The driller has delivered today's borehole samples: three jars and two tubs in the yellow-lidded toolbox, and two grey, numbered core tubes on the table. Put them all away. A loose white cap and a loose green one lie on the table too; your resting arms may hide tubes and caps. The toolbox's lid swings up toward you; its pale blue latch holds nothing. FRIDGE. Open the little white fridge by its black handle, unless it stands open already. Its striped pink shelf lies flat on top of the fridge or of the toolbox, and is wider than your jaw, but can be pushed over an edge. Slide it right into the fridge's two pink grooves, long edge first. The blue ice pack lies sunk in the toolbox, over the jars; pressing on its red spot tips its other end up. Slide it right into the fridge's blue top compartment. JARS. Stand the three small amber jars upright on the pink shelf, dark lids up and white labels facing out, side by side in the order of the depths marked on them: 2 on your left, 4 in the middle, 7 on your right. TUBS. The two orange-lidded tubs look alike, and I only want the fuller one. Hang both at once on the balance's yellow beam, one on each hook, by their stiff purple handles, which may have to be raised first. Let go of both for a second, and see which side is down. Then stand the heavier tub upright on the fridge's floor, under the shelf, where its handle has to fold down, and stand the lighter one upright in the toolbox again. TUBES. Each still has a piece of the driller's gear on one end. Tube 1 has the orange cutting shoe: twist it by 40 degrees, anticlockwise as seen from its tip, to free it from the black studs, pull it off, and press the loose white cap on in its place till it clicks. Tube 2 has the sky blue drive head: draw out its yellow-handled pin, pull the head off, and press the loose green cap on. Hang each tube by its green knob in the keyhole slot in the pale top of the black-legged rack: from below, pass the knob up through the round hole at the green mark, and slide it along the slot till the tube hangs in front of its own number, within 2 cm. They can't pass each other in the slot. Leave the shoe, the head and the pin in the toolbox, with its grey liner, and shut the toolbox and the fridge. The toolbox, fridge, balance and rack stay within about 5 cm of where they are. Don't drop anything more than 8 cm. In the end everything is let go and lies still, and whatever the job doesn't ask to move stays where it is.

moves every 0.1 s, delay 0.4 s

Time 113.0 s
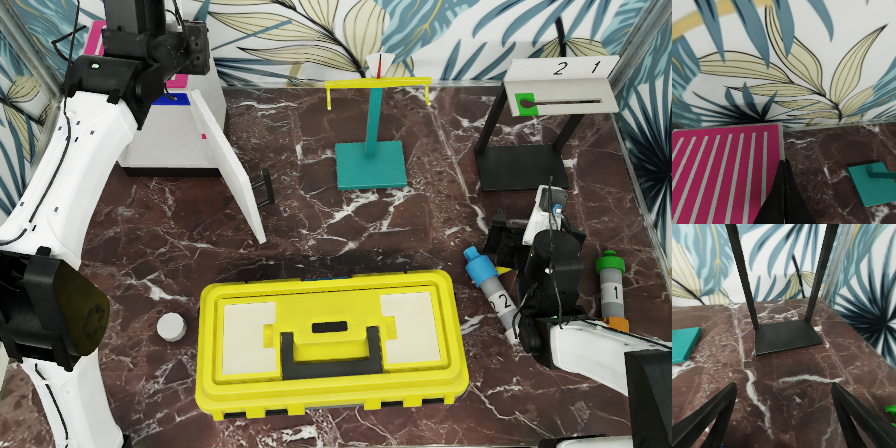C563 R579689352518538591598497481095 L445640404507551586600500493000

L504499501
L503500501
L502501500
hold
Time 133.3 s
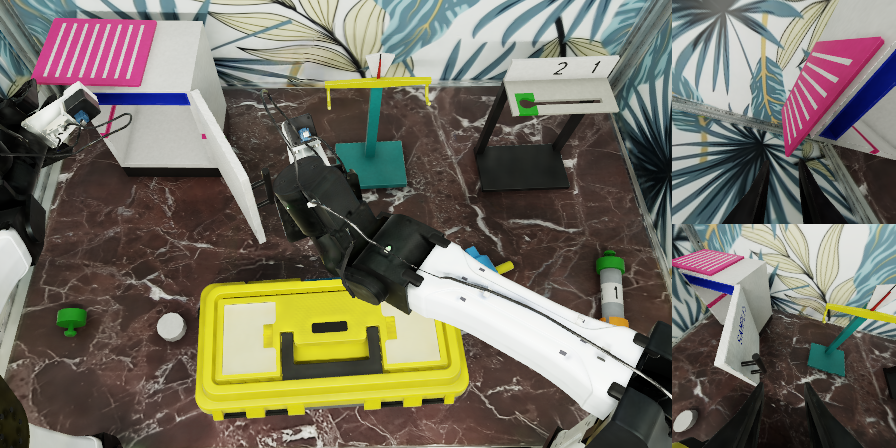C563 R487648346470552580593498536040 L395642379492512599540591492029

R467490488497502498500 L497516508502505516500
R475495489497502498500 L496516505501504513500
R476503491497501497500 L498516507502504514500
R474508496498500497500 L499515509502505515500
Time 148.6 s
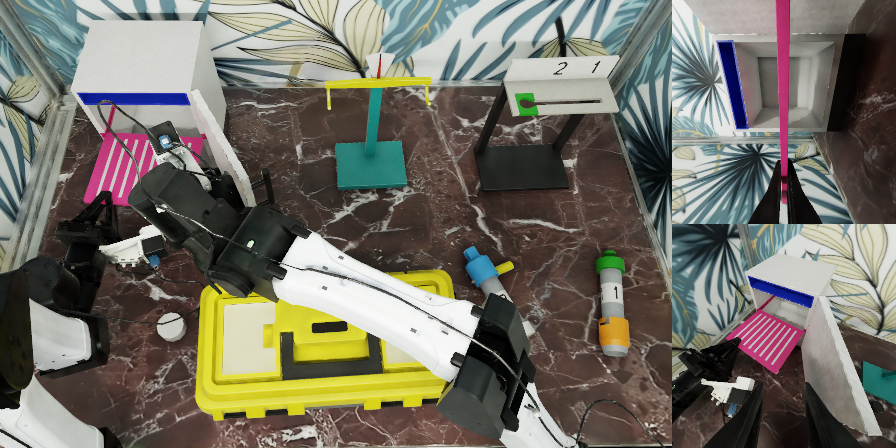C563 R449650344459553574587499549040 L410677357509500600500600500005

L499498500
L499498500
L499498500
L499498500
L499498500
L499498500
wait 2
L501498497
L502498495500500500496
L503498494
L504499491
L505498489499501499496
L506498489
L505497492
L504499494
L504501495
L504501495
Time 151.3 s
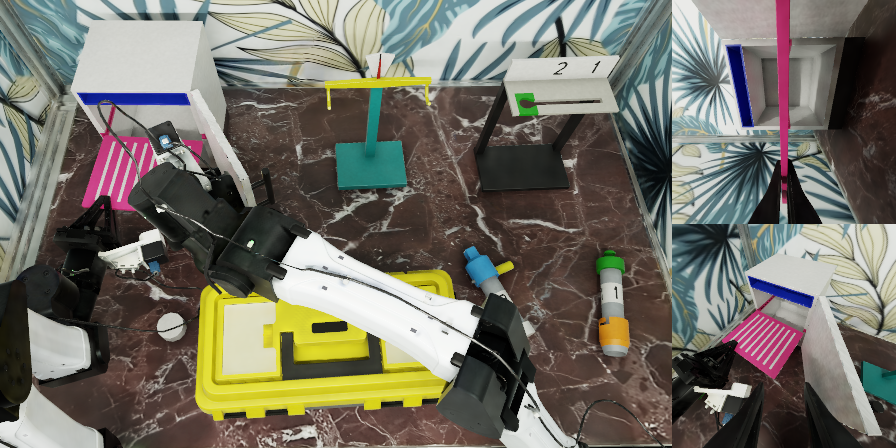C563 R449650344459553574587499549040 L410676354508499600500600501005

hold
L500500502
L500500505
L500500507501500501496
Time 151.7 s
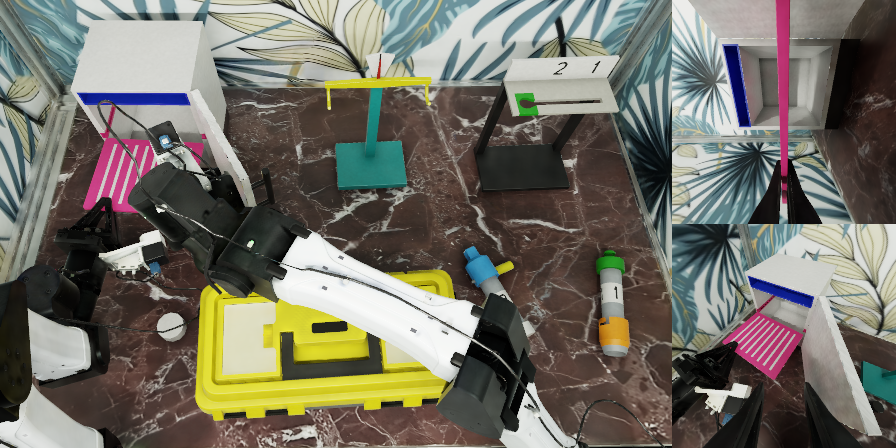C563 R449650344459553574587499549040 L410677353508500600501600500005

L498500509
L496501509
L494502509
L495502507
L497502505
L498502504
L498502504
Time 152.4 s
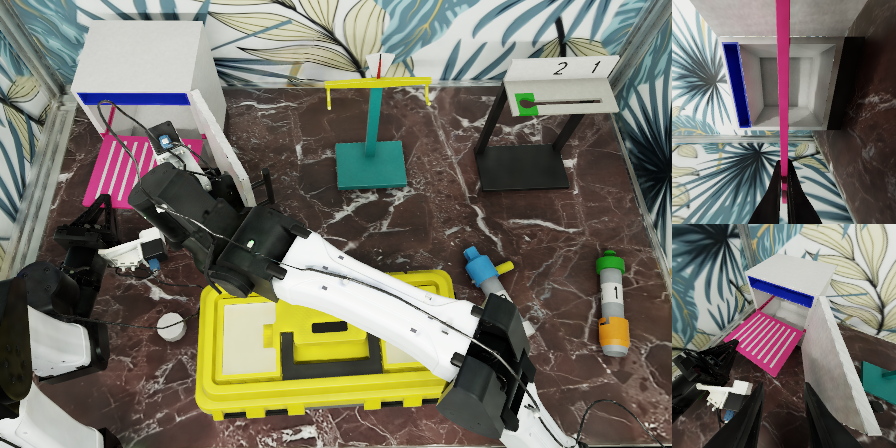C563 R449650344459553574587499549040 L410676355508500600501600500005

L498502504
L498502504
L498502503
hold
hold
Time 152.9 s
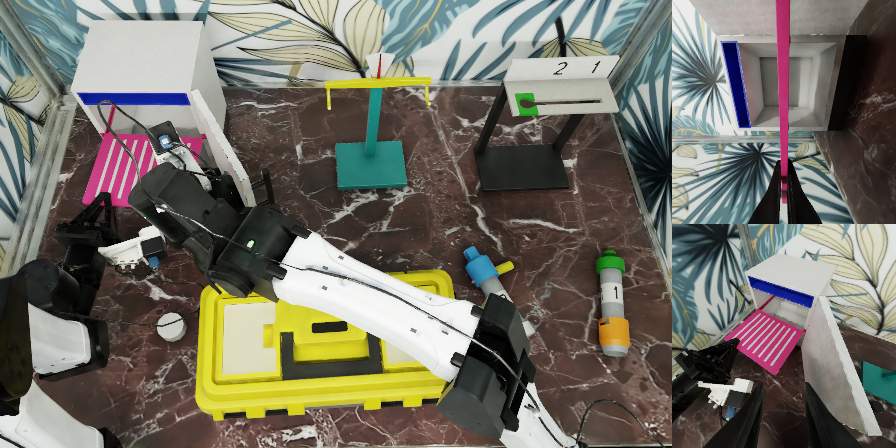C563 R449650344459553574587499549040 L410676356508499600501600501005

hold
hold
hold
L501499497
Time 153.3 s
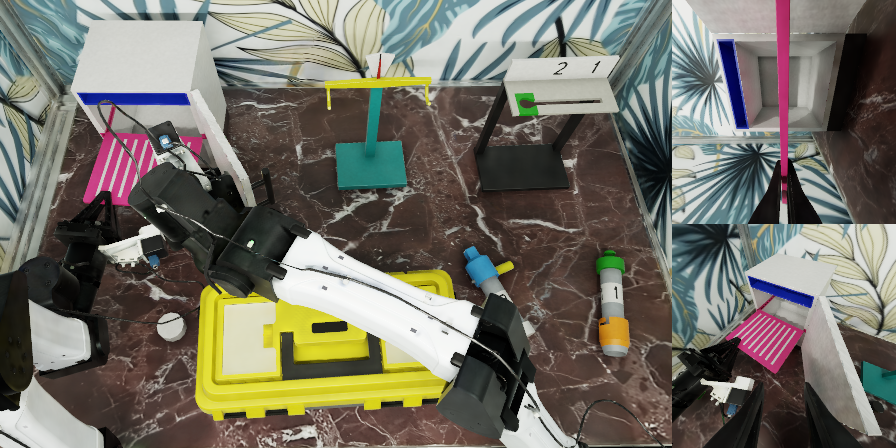C563 R449650344459553574587499549040 L410677356509500600501600500005

L502499494
L503499493
L504499490
L505498488
L505498489
L504497491
L503493494
L503491495
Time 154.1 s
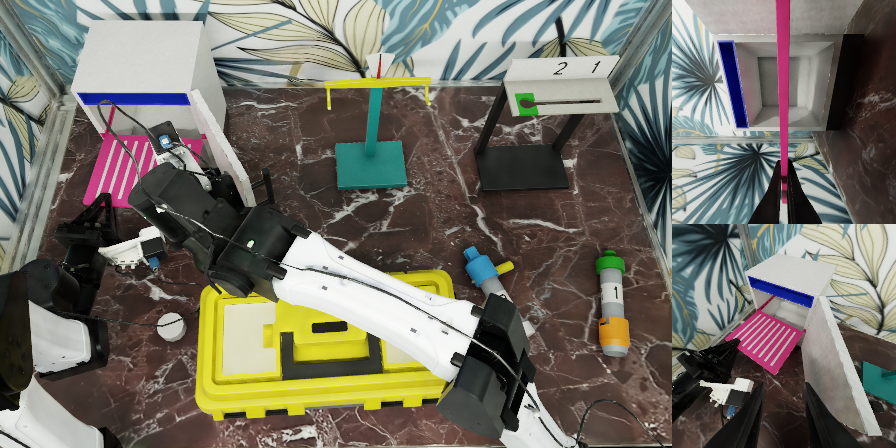C563 R449650344459553574587499549040 L410678355509500600500600500005

L502491496
L502492496
L502494497
L502497498
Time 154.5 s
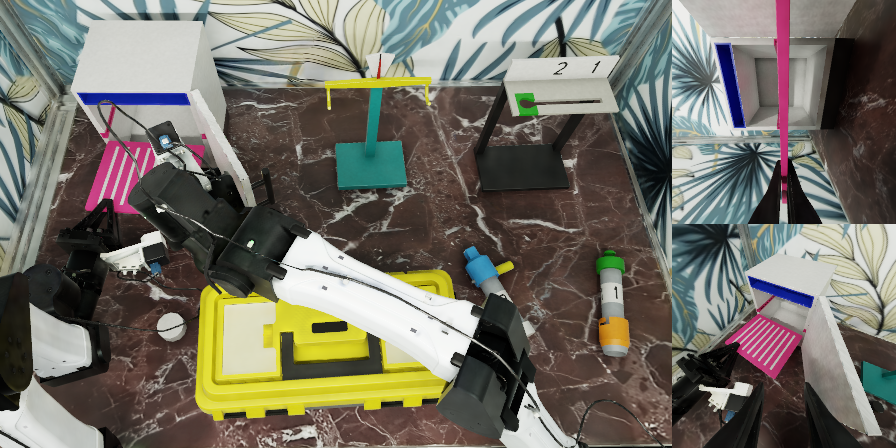C563 R449650344459553574587499549040 L410679354509502600501600498005

L501498499
hold
hold
hold
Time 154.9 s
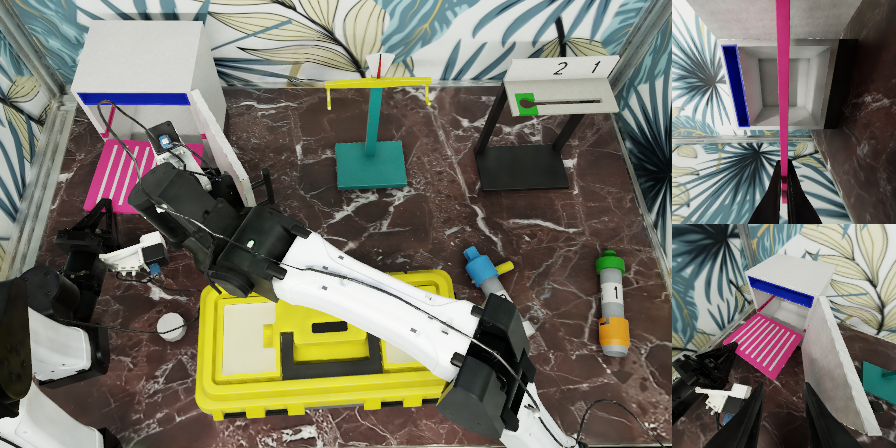C563 R449650344459553574587499549040 L410677353509500600500600500005

L500498500
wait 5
L500498501
L500498502
L499498503
L499497504
L499497504
L499497504
L499497504
L499497504
L499498503
L500500502
L500502501
L500503501
L500503501
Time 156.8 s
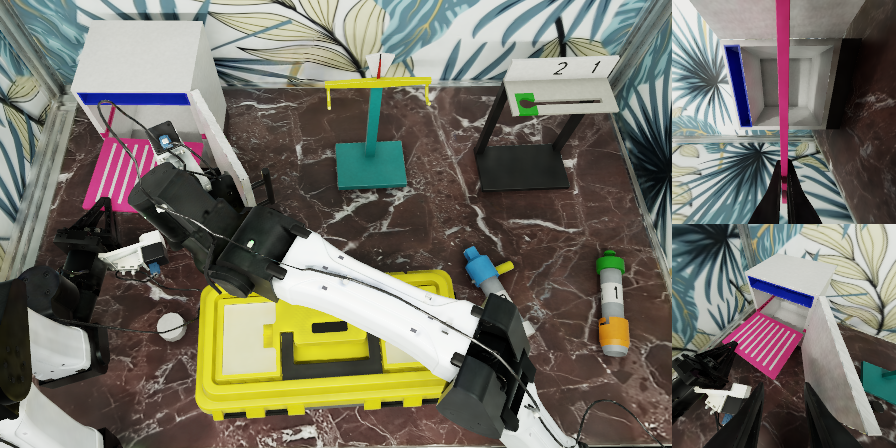C563 R449650344459553574587499549040 L410676353509499600500600501005

L500503500
L500504500
L500504500
L500504500
L500504500
L500505500
L500506500
L500506500498500499496
L500507500
L500507500
L500507500
L500507500
L500507500
L500505500
L500502500
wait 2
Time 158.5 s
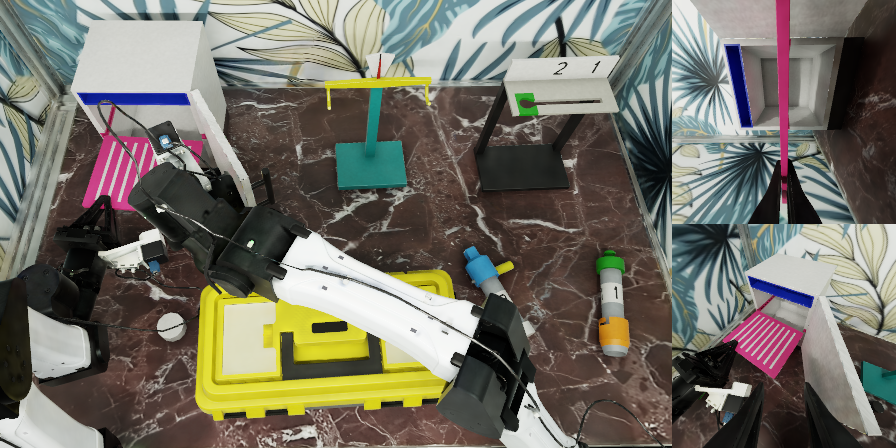C563 R449650344459553574587499549040 L410676354509499600500600501005

L500499499
L500498499
L499497499
L499496499
L499496499
L500496499
L500495499
L500495499
L500495499
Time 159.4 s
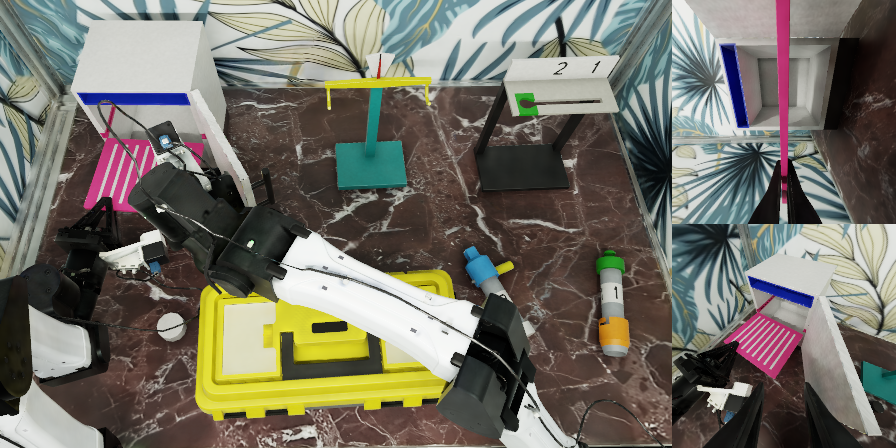C563 R449650344459553574587499549040 L410678354509501600501600499005

L500496499
L500498499
hold
hold
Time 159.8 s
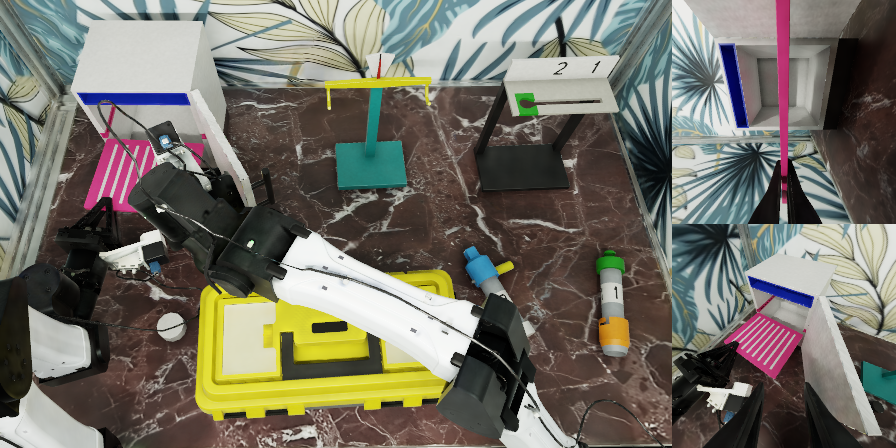C563 R449650344459553574587499549040 L410677354509501600501600499005

hold
L500501503
L501502505
L500502505
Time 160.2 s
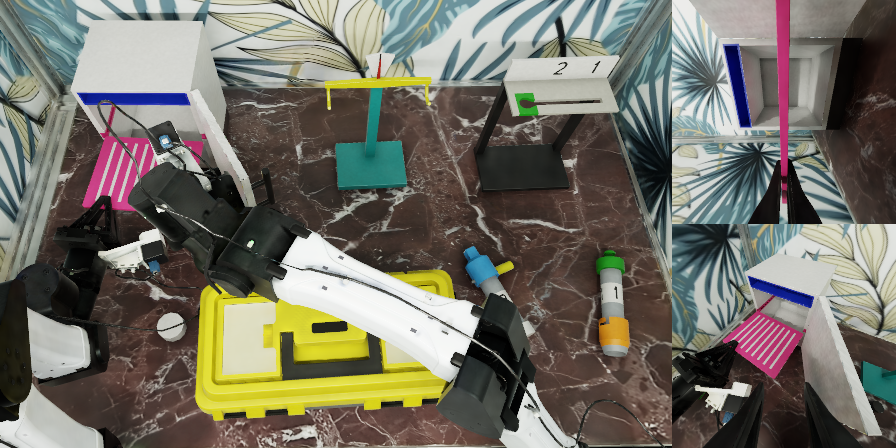C563 R449650344459553574587499549040 L410676354509500600501600500005

L497502507
L495503509501500500496
L495504508
L497505506
L498502504
L497501503
L497501503
L497501503
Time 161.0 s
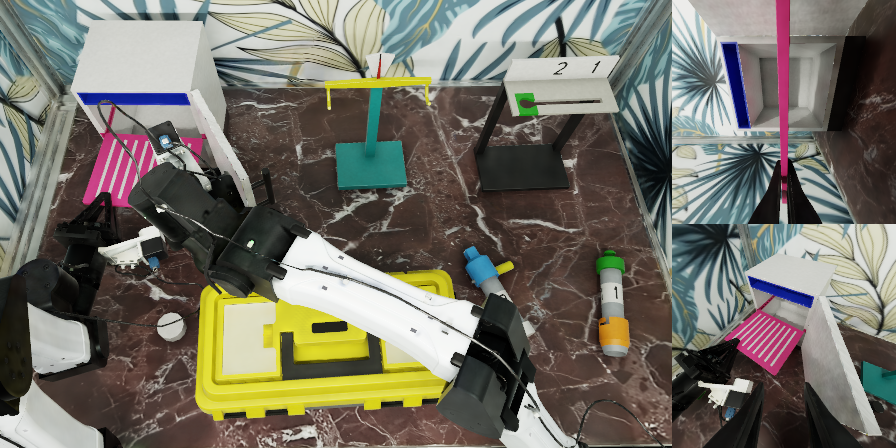C563 R449650344459553574587499549040 L410677356509500600501600500005

L498500503
L498499501
hold
hold
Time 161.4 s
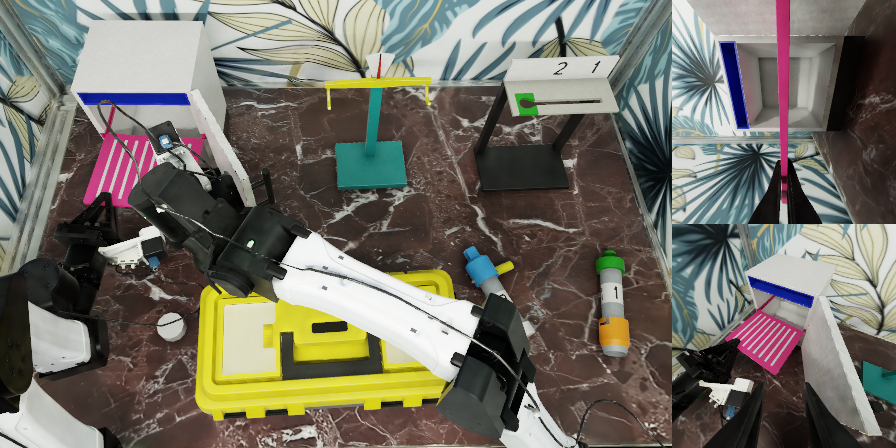C563 R449650344459553574587499549040 L410677356509500600501600500005

hold
hold
hold
L502498500
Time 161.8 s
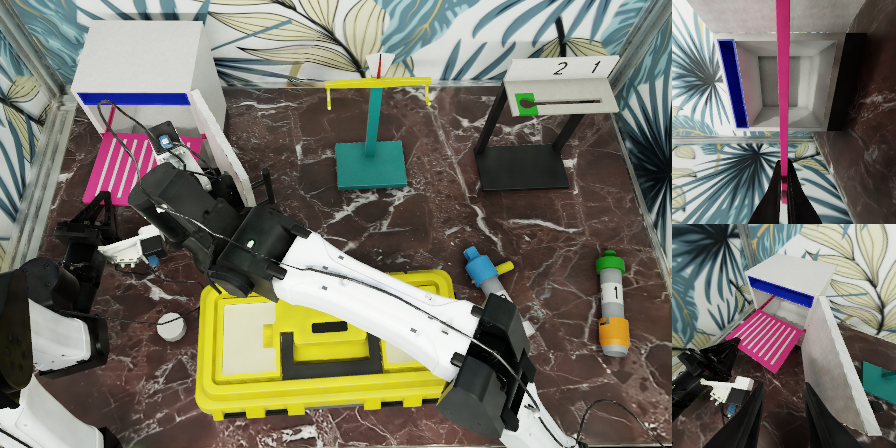C563 R449650344459553574587499549040 L409677356509499600501600501005

L504496500
L504496500
L504497500
L503497500
L503496500
L503496500
L503497500
L503497500
L502497499
L501498499
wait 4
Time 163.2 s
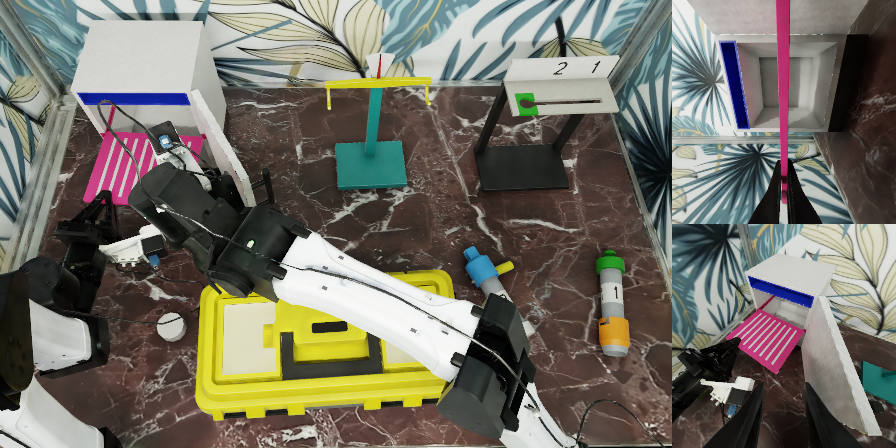C563 R449650344459553574587499549040 L410677357509499600501600501005

L498500498
L496500498
L496500498
L498500498
L497500498
L497500498
L497500499
L497500498
L498500499
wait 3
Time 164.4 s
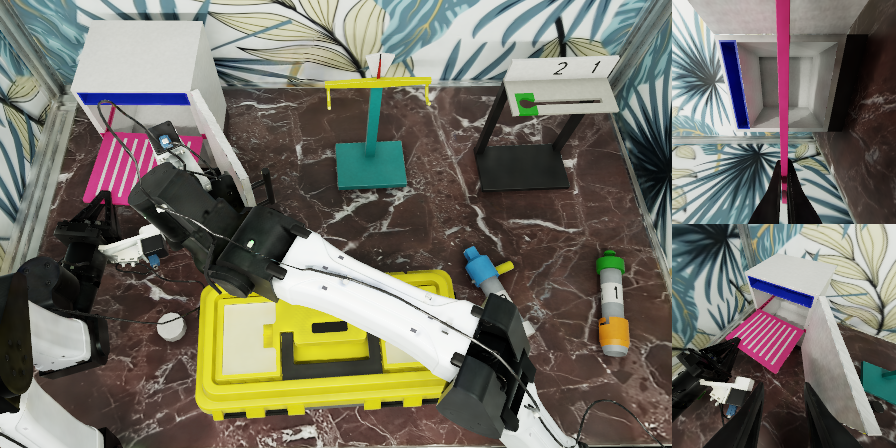C563 R449650344459553574587499549040 L410677356509500600501600500005

hold
L502501503
L504501505
L504501505
L503501508501501501496
L502502510
L502502512
L502501513
L501501511
L501501509
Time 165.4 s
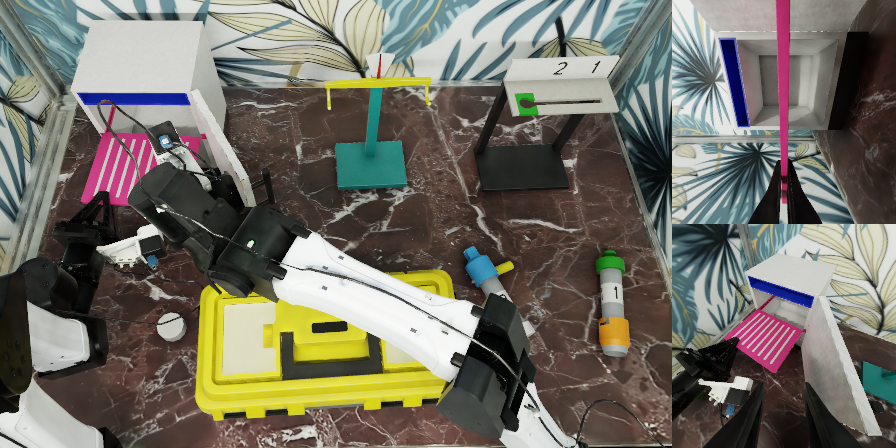C563 R449650344459553574587499549040 L409677356508499600501600501005

L502501507
L502501507
L502501506
L501500505
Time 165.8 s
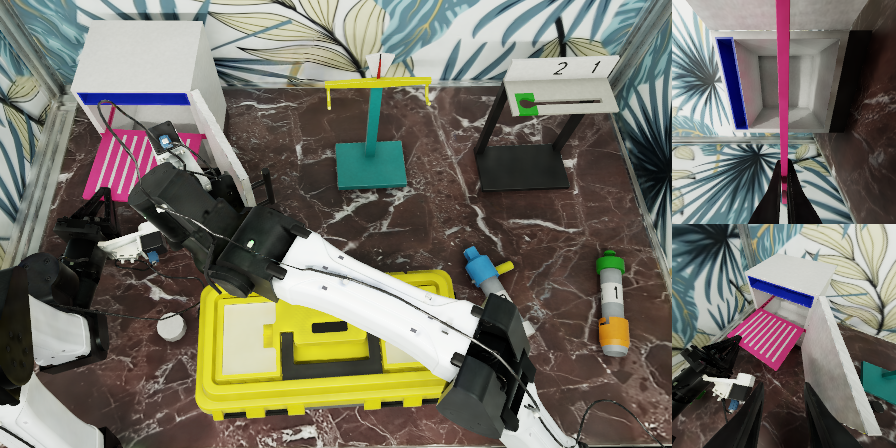C563 R449650344459553574587499549040 L409677358509499600501600501005

L500500502
hold
hold
hold
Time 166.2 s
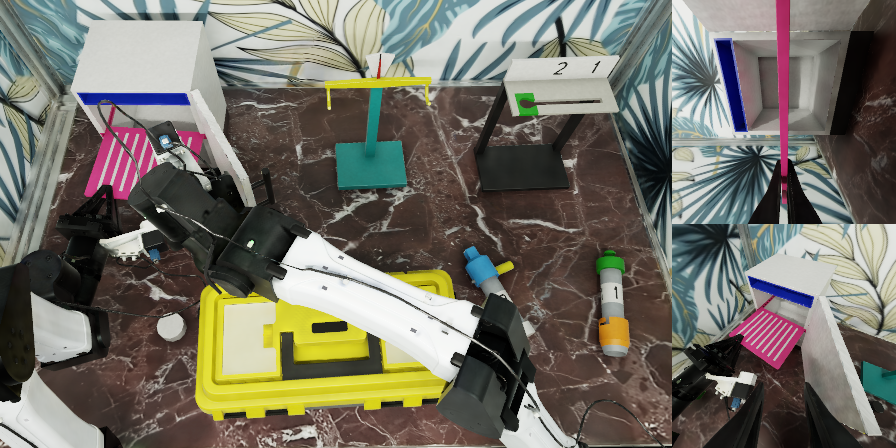C563 R449650344459553574587499549040 L410677359509499600501600501005

L503501507501499500496
L505501513501497500496
L506500518502496499496
L505500519501496499496
L504500520501497499496
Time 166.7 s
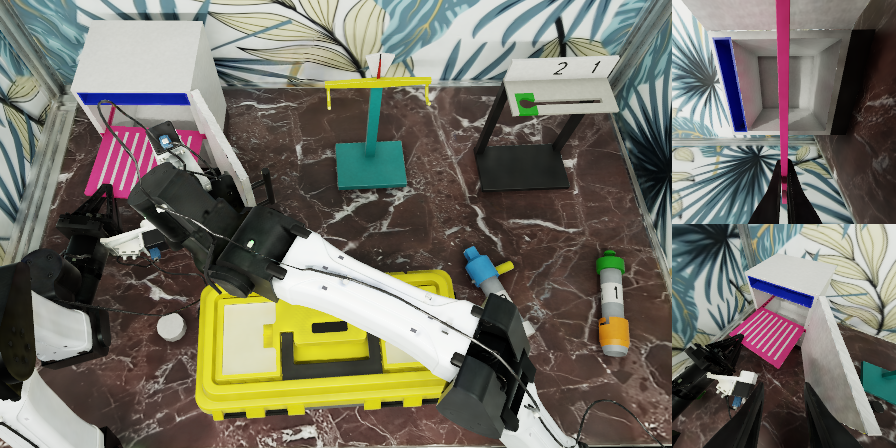C563 R449650344459553574587499549040 L410677360509499600500600501005

L502499521
L501499523
L501499524
L501499524
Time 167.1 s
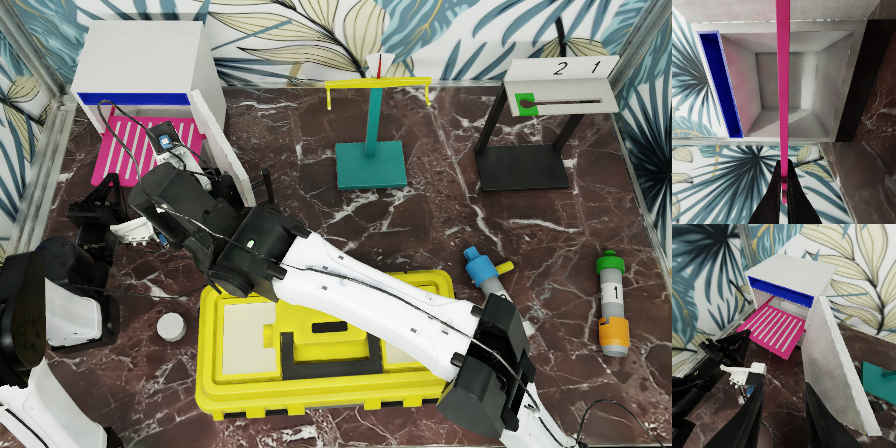C563 R449650344459553574587499549040 L411677366504497600500600503005

L501499523
L502499525
L502499526
L503499526
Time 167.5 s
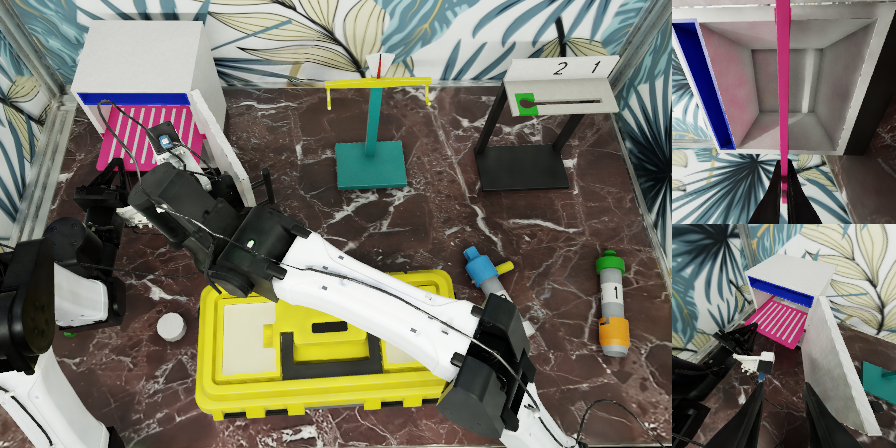C563 R449650344459553574587499549040 L411677373503497600500600503005

L503500523
L503500519
L502500512
L502500510
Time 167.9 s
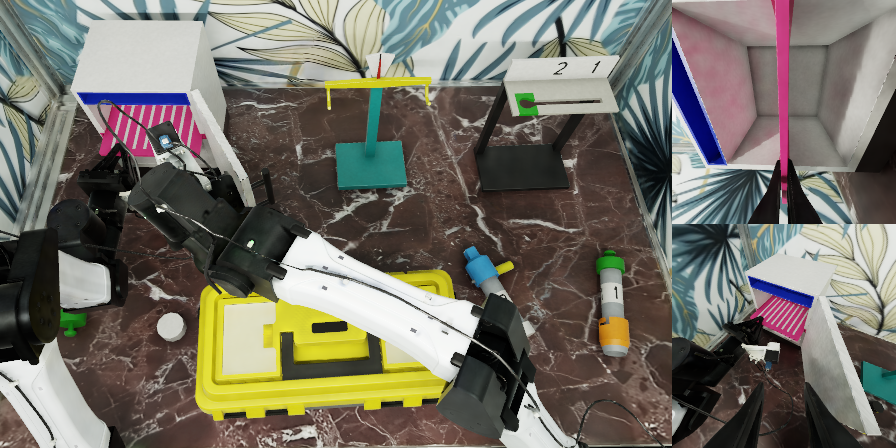C563 R449650344459553574587499549040 L411677381503497600500600503005

L502500510
L502500512
L503500513
L503500513
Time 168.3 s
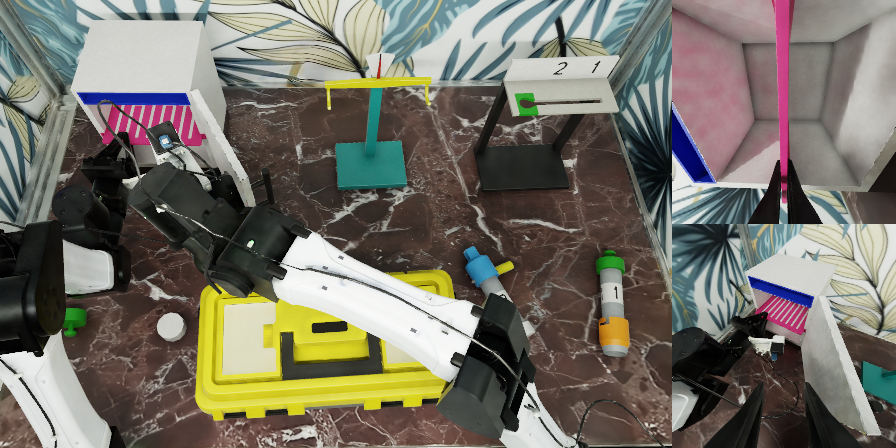C563 R449650344459553574587499549040 L411677386503497600500600503005

L503500510
L502500506
L503500504
L503500503
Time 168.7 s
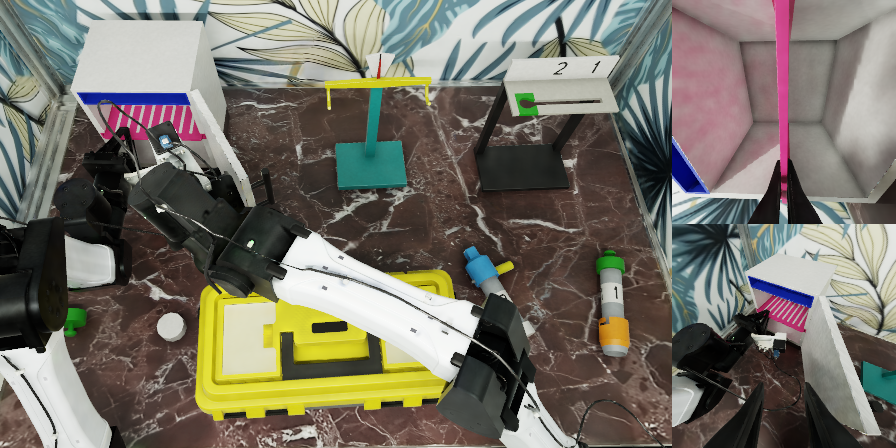C563 R449650344459553574587499549040 L411677388503497600500600503005

L502500503
L502500503
L503500502
L502500502
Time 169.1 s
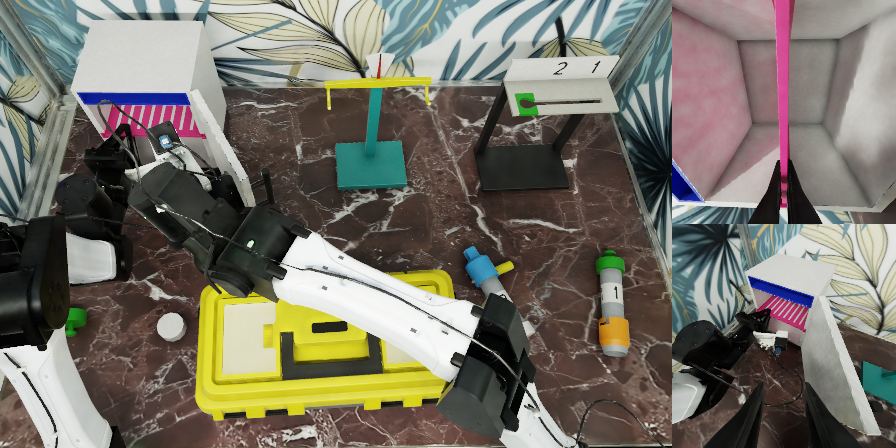C563 R449650344459553574587499549040 L411677390502497600500600503005

L502500501
L502500501
L502500500
L502500500
L502500500
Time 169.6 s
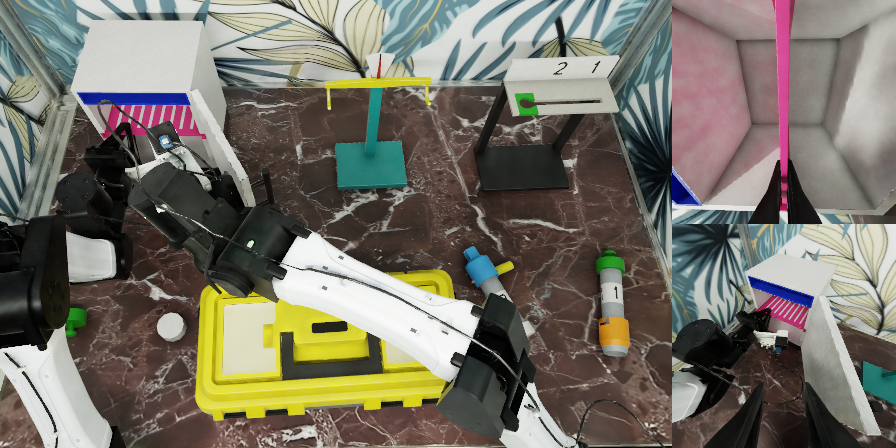C563 R449650344459553574587499549040 L411677390503497600500600503005

L502500500
L502500500
L502500499
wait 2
R509503490501495500489 L502500500501501500538
R519505480501490500489 L502500500501501500538
R527503471502485500494 L500503499499500500525
R524484469505482505500 L492514497495497500500
R518474473507482509500 L490517497494496499500
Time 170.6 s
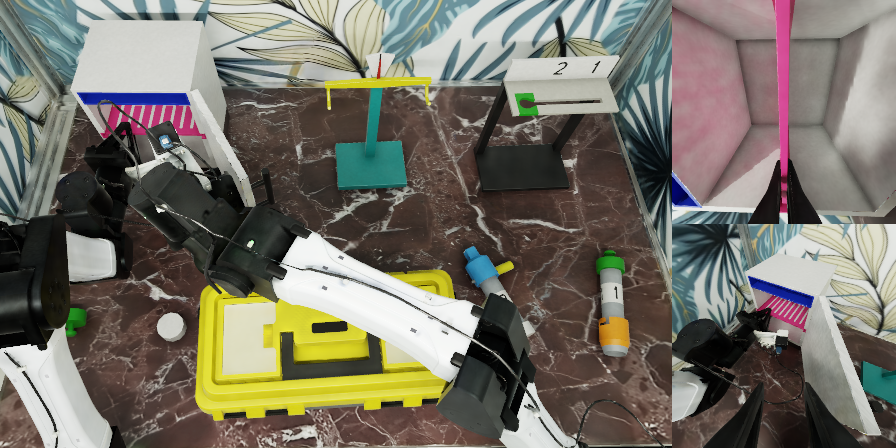C563 R449651344459554574587499549037 L411677391503497600500600503011

R518477474507480509500 L492517497494497499500
R519485473506479507500 L492516497494497500500
R514489479505482505500 L493514498495497500500
R513487481504480505500 L493510489495497500500
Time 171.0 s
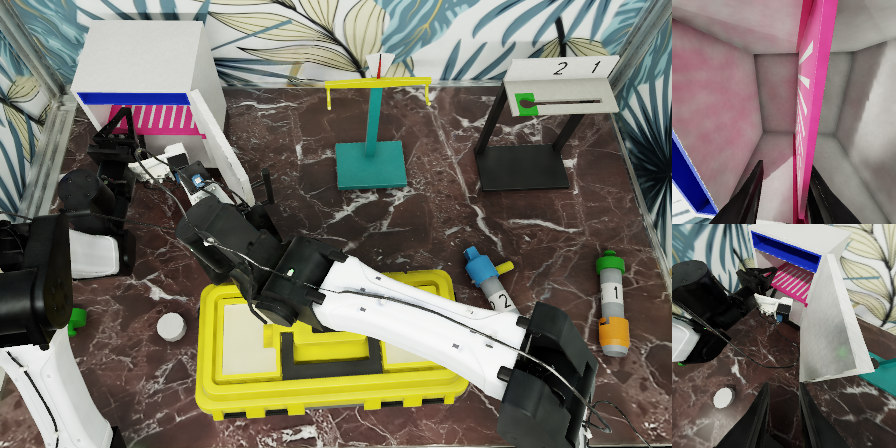C563 R460659334454559567580495559029 L414673391507491599500600509041

R513486481504477505500 L495506480496498500500
R517488481503474504500 L496501468496498500500
R516486480503472504500 L497486463499498500500
R512484481503471505500 L498482458498498499500
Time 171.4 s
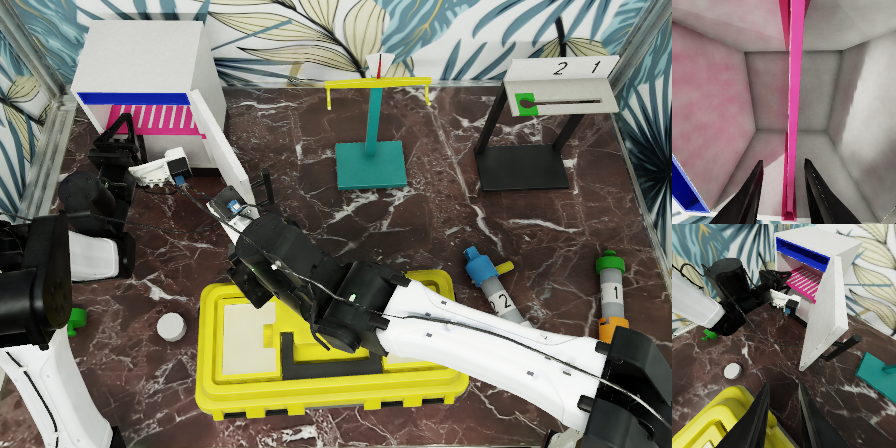C563 R468658326442555559569496572029 L413676390506496600501600504041

R510488481503472504500 L499481458497499499500
R507491482502476503500 L500479467499499499500
R512495481502474502500 L506478469494502496500
R518498479502472501500 L511480468487504493500
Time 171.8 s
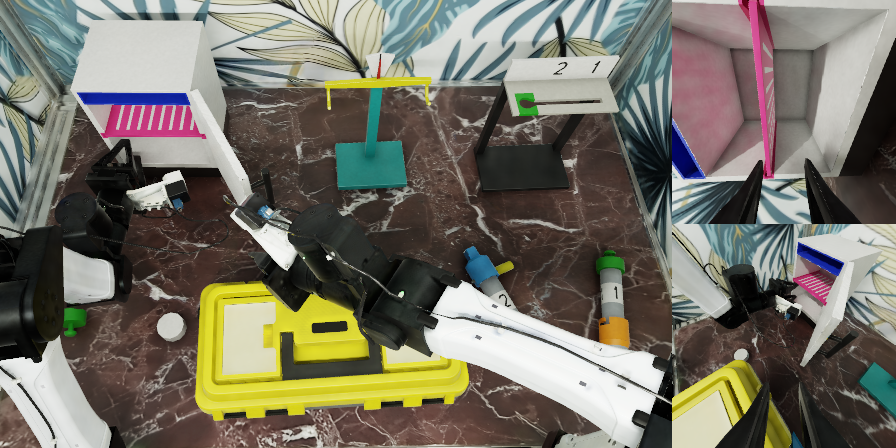C563 R475656323430554547553496584029 L412682380503505600502600495042

R529503479502471500500 L515481463482506491500
R535506478503469500500 L518485461478508489500
R538510476503469500500 L520499461474509488500
R540512474503469499500 L520510461470509487500
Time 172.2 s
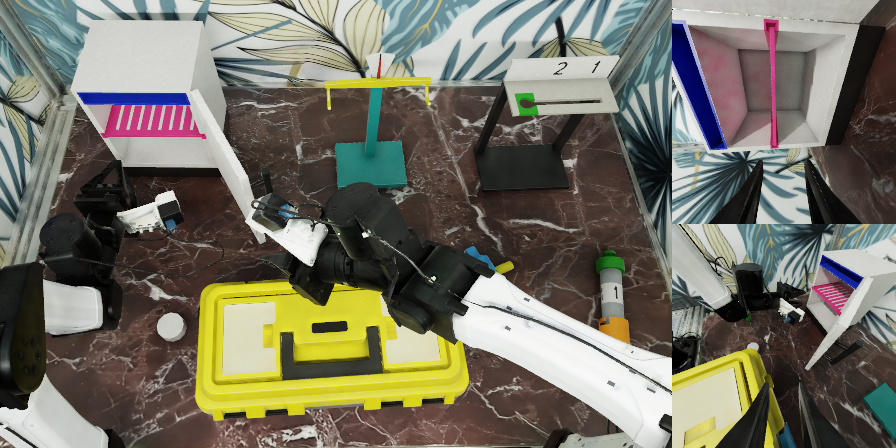C563 R479654321420551532535496594029 L412679368502512599504599488042

R530510474502474500500 L517511471476507489500
R517506475501480501500 L518503470477508489500
R506501477500486502500 L519498467477508488500
R502500482499490502500 L520490462476509488500
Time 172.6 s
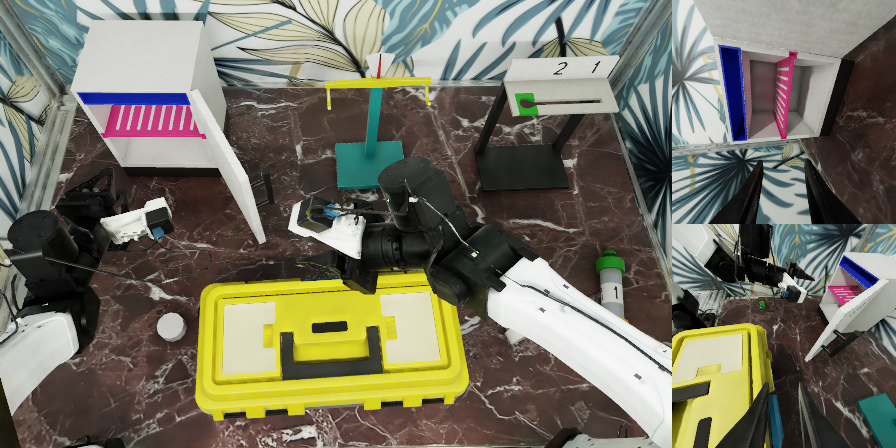C563 R491655321415551515513493599029 L416670357508527596511595472042

R501499485498493502500 L522485459477509487500
R501499487498495501500 L524489456475510486500
R501499488498496501500 L525492453473510485500
R501499490498497501500 L525492452473510485500
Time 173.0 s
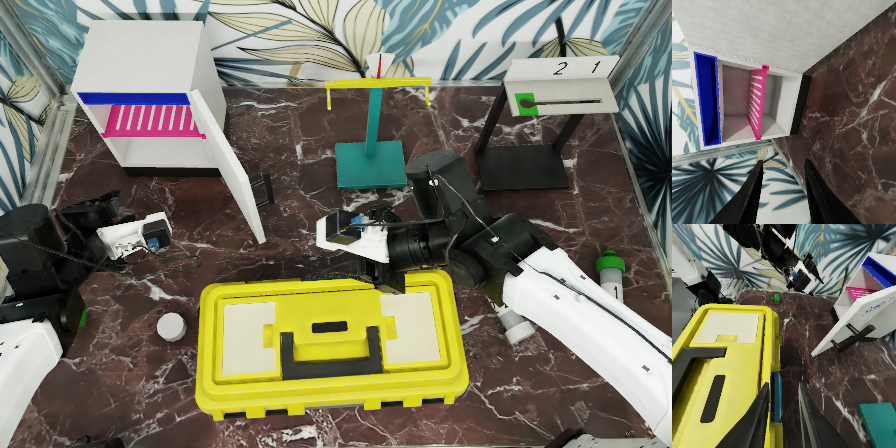C563 R496657318415552504498490599029 L420672348516548586518585450042

R501499494 L526489451474511485500
R501500497 L526488450474511485500
L527488449474511485500
L527488448474511485500
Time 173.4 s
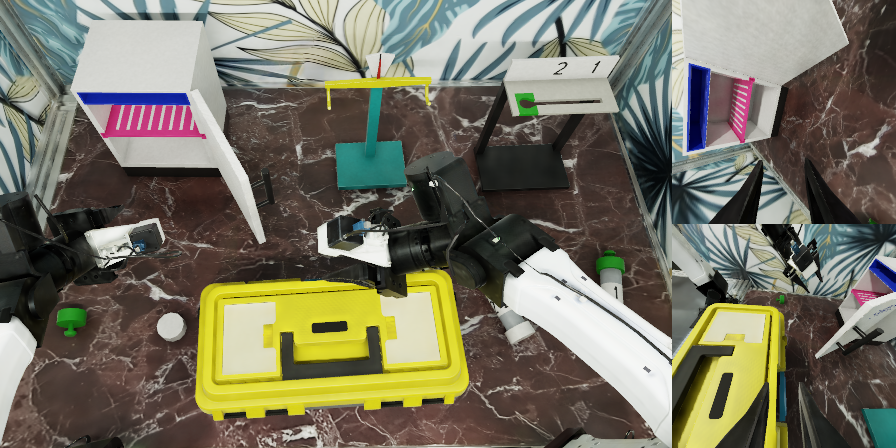C563 R496657316414551501495490599029 L424668338527564572524568431042

L528487447474511485500
L527485449476511485500
L525485453479510486500
L522485458482508487500
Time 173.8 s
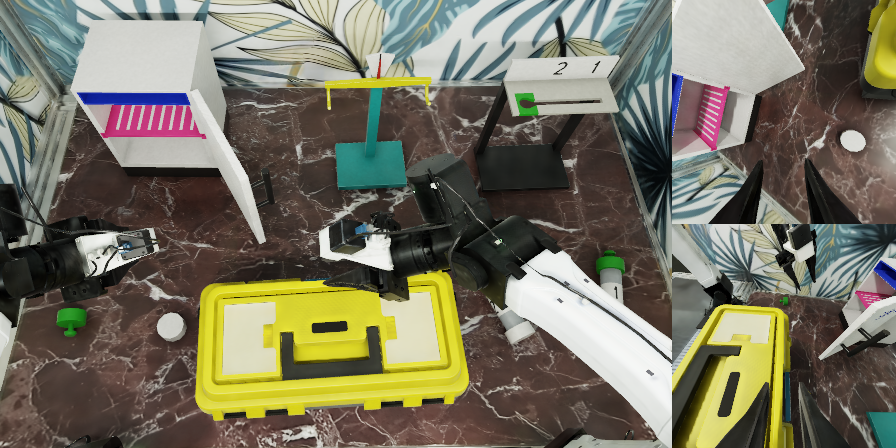C563 R496657314414550498493491599029 L428666327539575552526546415042

L520485464486507488500
L518484470489506489500
L516485475492505490500
L514485480494505491500
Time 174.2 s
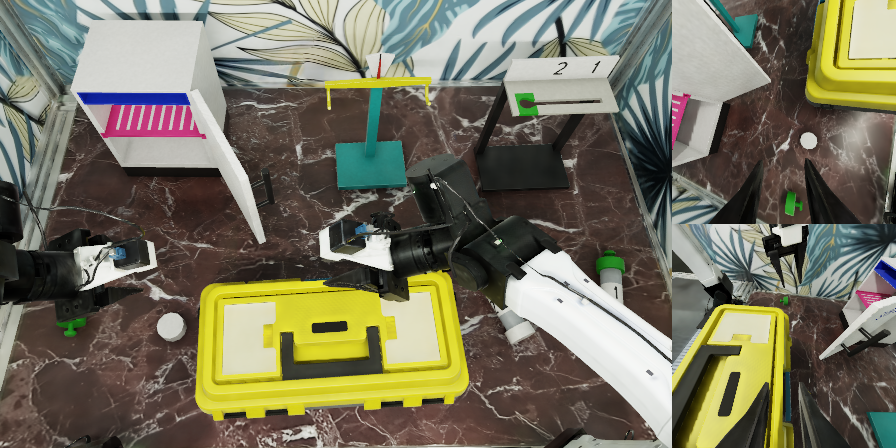C563 R496657314414551498493491599029 L433664315550581531523522405042

L513485483495504492500
L512485484495504493500
L512485485496504493500
L513485485496504492500
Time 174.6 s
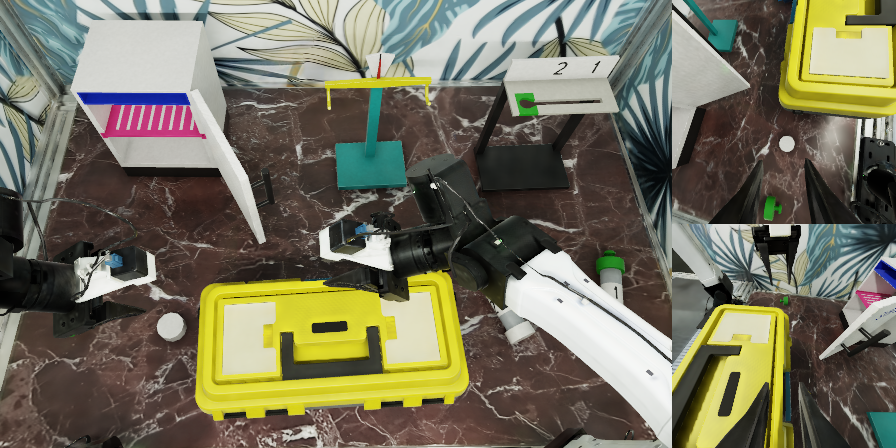C563 R496657314414551498493491599029 L436663308556581519520509402042

L512486487498503493500
L511487490499503494500
L510487493500502494500
L509487494501502494500
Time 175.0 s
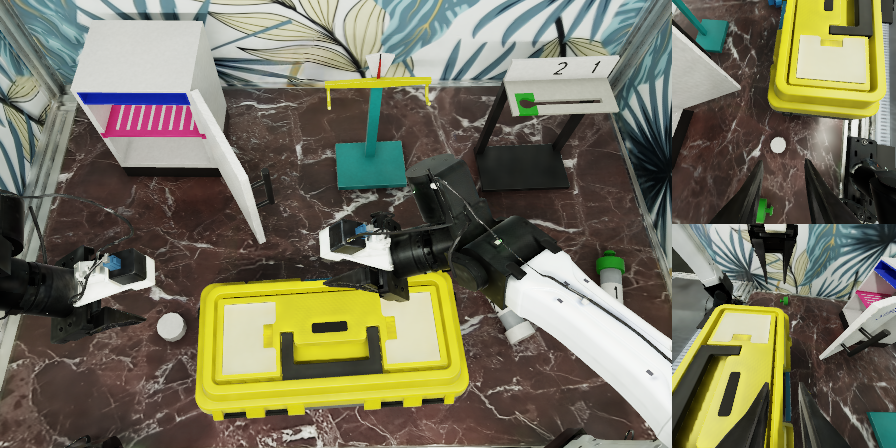C563 R496657314414551498493491599029 L437662305558580513519502402042

L509487494501502494500
L509487495501502495500
L507489496501502496500
L505493496501501497500
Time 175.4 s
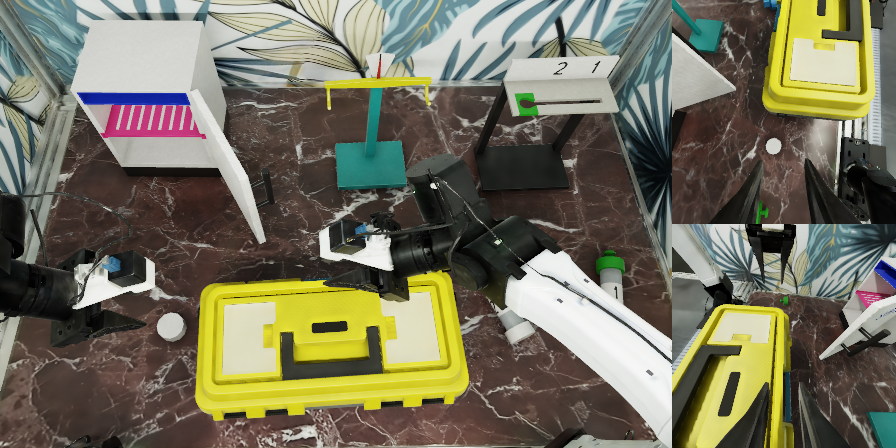C563 R496657314414551498493491599029 L438662304559580511518500402042

L503497497
L502499498
hold
hold
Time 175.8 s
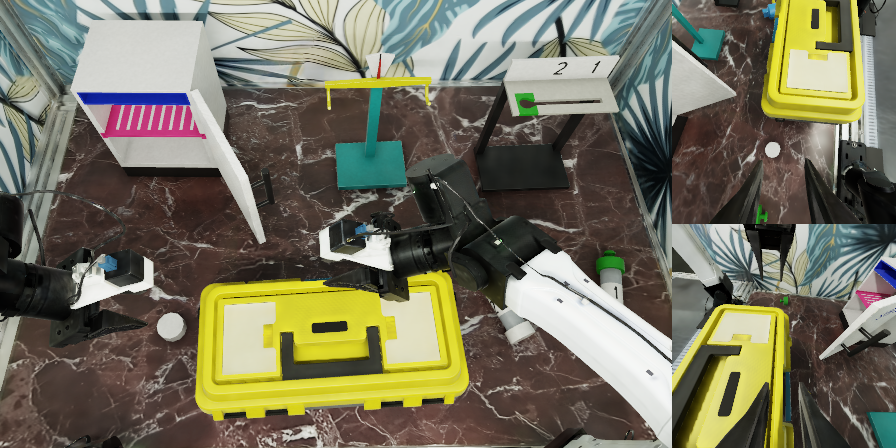C563 R496657314414551498493491599029 L439659303562578510517499402042

hold
hold
hold
R499507498498499499500
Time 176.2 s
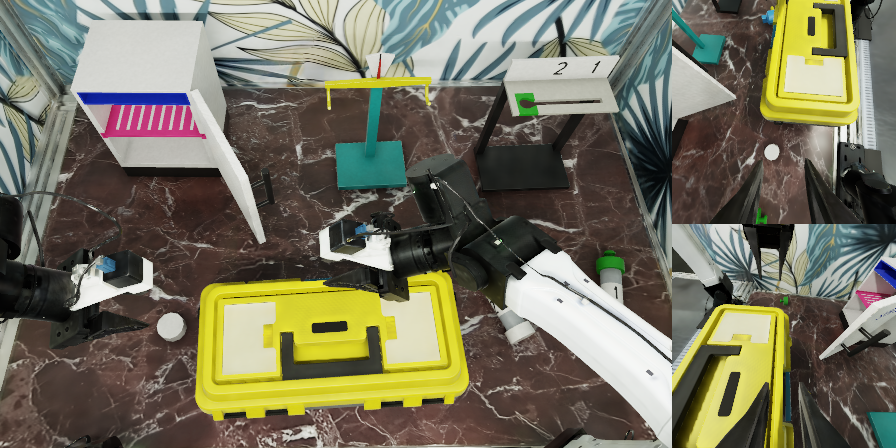C563 R496657314414551498493491599029 L440658302563577511517500401042

R499513496497499498500
R499516495496499497500
R499513497497499498500
R498508499
R498506499
R497506500
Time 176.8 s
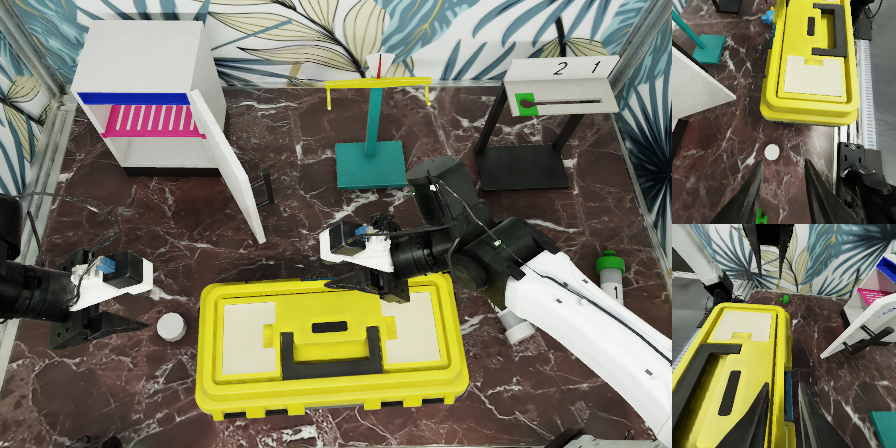C563 R497659314414551498493493599029 L440658302563577511517500401042

R498510500497499499500
R498513500496499498500
R498515499496499498500
R498515499495499497500
R498515499495499498500
R498515499495499498500
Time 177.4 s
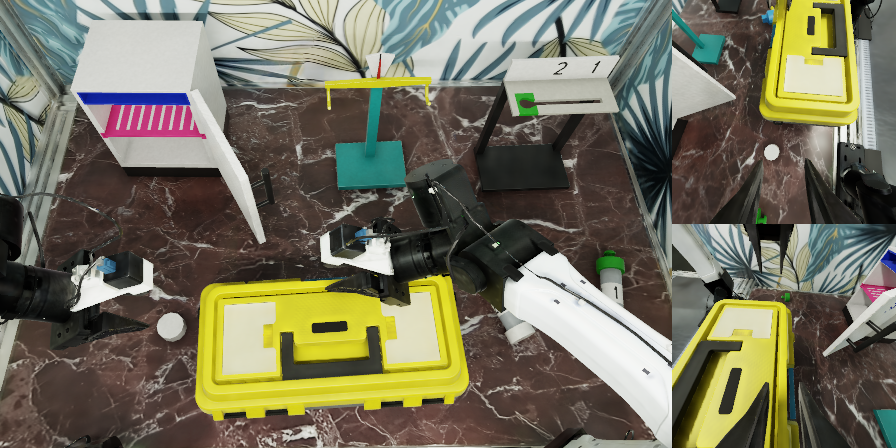C563 R497660314415552497493494600029 L440659302563577511517500401042

R498513499496500498500
R498510499497500499500
R498507500
R498505500
